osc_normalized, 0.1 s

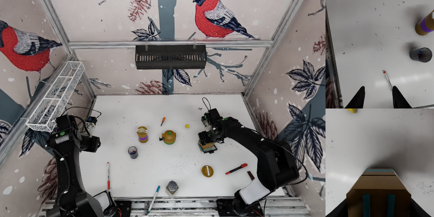R 319 -201 72, 23 6 -97, 25 -97 -1, 72. L 243 374 192, 42 -7 -91, -17 -98 0, 40. Camera -119 49 883, 64 0 -77, -1 -100 -1

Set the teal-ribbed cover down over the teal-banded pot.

[-0.005, -0.002, -0.016, 0.000, 0.000, 0.000, -0.34, 0.000, 0.000, 0.000, 0.000, 0.000, 0.000, 0.11]
